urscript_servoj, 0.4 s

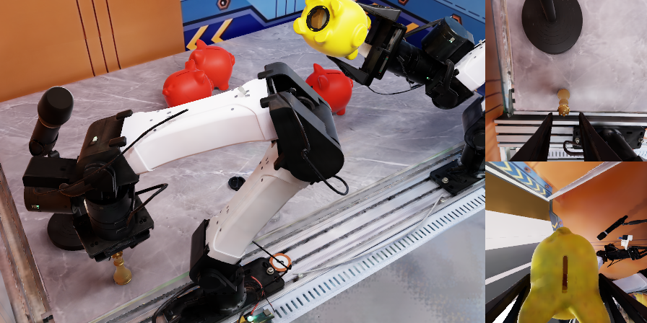R joints 45 66 12 83 -19 120, 176 -50 308, 34 81 48, -11 54 -83, 94. L joints 60 60 43 -66 15 57, 119 432 86, 27 -1 -96, 4 -100 2, 39. Camera -416 520 712, 64 -39 -66, -52 -86 0
servoj([0.7804, 1.1456, 0.2111, 1.4523, -0.3398, 2.0887]) # right
rq_move(3) # right
servoj([1.0455, 1.0550, 0.7426, -1.1452, 0.2568, 0.9918]) # left
rq_move(150) # left

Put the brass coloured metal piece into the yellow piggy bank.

rq_move(112) # right
servoj([1.0162, 1.0558, 0.6958, -1.0725, 0.2402, 0.9446]) # left
rq_move(147) # left
